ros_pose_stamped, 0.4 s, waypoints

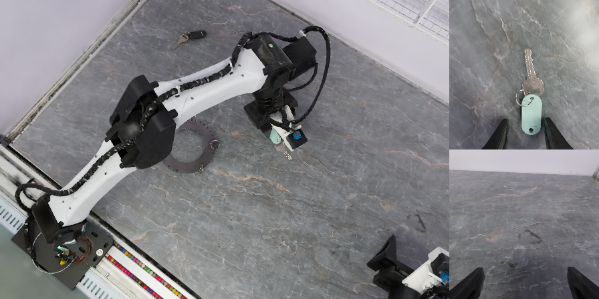R 374 -311 62, 89 6 -45, 7 -100 1, 90. L 452 67 22, -9 -33 -94, -91 41 -6, 36. Camera 169 7 769, 22 16 -96, 58 -81 0
right_pose: {position: {x: 0.3745, y: -0.3107, z: 0.0621}, orientation: {x: -0.850, y: -0.032, z: -0.525, w: 0.014}}
right_gripper: {position: 0.0900}
left_pose: {position: {x: 0.4520, y: 0.0668, z: 0.0219}, orientation: {x: 0.532, y: -0.829, z: 0.117, w: 0.127}}
left_gripper: {position: 0.0361}

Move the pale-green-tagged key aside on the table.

right_pose: {position: {x: 0.3745, y: -0.3107, z: 0.0622}, orientation: {x: -0.850, y: -0.032, z: -0.525, w: 0.014}}
left_pose: {position: {x: 0.4460, y: 0.0675, z: 0.0176}, orientation: {x: 0.533, y: -0.828, z: 0.109, w: 0.134}}
left_gripper: {position: 0.0359}
